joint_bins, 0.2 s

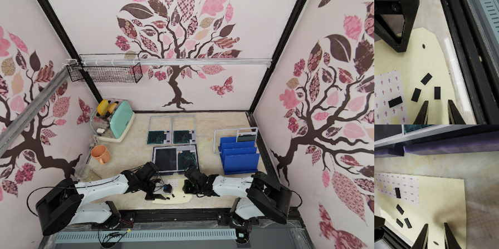R joints 56 78 26 -6 -9 57, 139 -48 20, 16 52 -84, 8 -86 -51, 19. L joints -48 75 28 -19 32 47, 101 62 40, -16 -59 -79, -97 22 3, 23. Camera -127 -62 892, 64 0 -77, -2 -100 -1

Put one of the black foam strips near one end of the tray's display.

128 128 128 128 128 128 50 128 131 124 135 128 128 64
